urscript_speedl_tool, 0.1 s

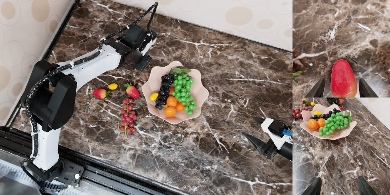R 338 597 77, -58 53 61, 65 -14 74, 57. L -14 717 380, 30 89 35, 75 1 -66, 51. Camera 748, 0 96 28, 100 0 0

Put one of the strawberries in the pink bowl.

speedl(in_tool([0.000, 0.000, 0.000, 0.00, 0.00, 0.00]), a=5) # right
rq_move(99) # right
speedl(in_tool([-0.007, 0.001, 0.007, -0.01, -0.04, 0.00]), a=5) # left
rq_move(133) # left
